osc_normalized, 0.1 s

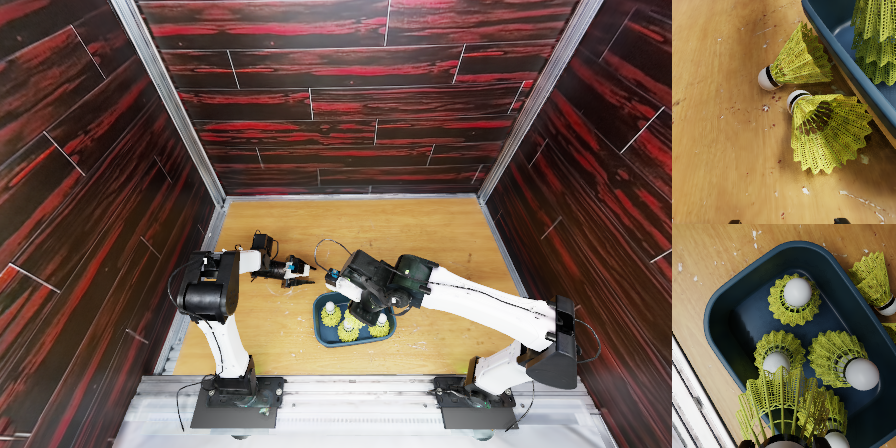R 157 5 215, 17 33 -93, 89 -46 0, 25. L 324 143 75, 6 -91 -42, -93 10 -35, 37. Camera -118 45 884, 63 2 -77, 0 -100 -2

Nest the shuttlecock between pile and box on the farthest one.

[0.019, 0.037, -0.094, 0.012, -0.008, 0.003, 0.56, -0.007, -0.062, -0.039, -0.001, 0.012, 0.004, 0.18]
